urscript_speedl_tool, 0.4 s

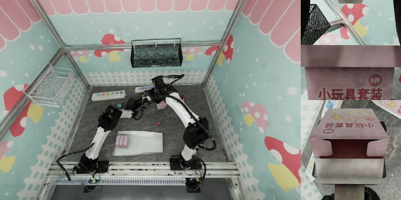R -2 685 549, -33 78 52, 54 61 -58, 36. L 11 739 618, 85 -36 38, 52 62 -59, 65. Camera 922, -2 80 60, 100 2 0

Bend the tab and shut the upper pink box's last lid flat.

speedl(in_tool([-0.001, -0.003, 0.014, -0.01, 0.00, 0.00]), a=5) # right
rq_move(156) # right
speedl(in_tool([-0.002, 0.002, -0.001, -0.01, 0.00, 0.00]), a=5) # left
rq_move(88) # left
